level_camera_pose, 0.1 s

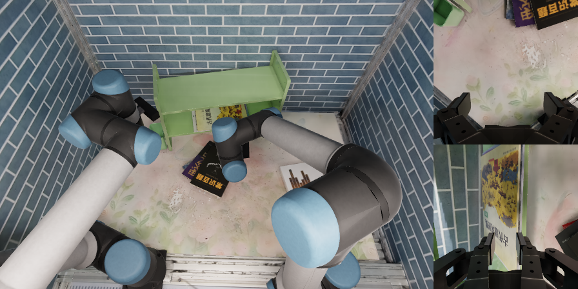R 5 817 609, -14 45 88, 7 89 -44, 26. L -263 696 447, 0 100 -3, 72 -2 -69, 85. Camera 1000, -1 83 55, 100 2 0
R501704402486545588507589456026 L434674362500600497572498431085

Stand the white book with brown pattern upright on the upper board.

R509694389487545588507589455066
